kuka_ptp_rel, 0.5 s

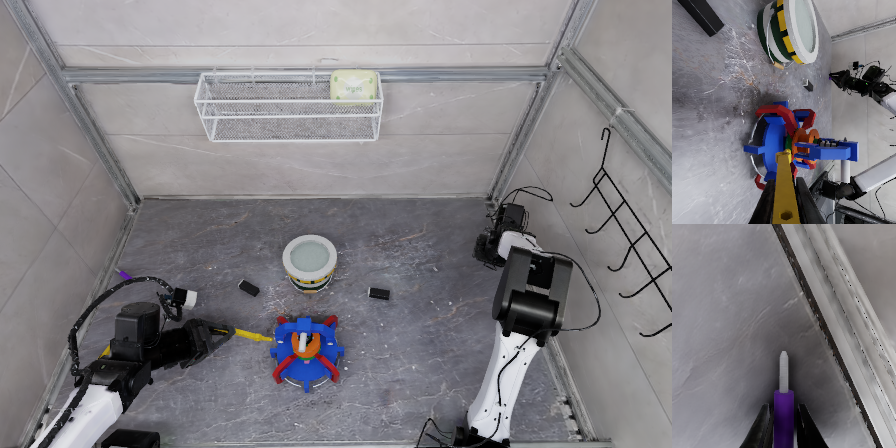R joints -19 129 91 -21 2 3, 506 -496 15, 46 -21 -86, -40 -92 1, 18. L joints -6 48 22 -15 42 -42, 229 169 132, 48 -73 -49, 1 -55 84, 10. Camera -120 -51 885, 65 -1 -76, -2 -100 0

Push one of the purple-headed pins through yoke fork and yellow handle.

R: PTP_REL {A1 -0.09, A2 0.13, A3 0.21, A4 -0.19, A5 -0.30, A6 0.09}
R: GRIP(6.8)
L: GRIP(0.0)
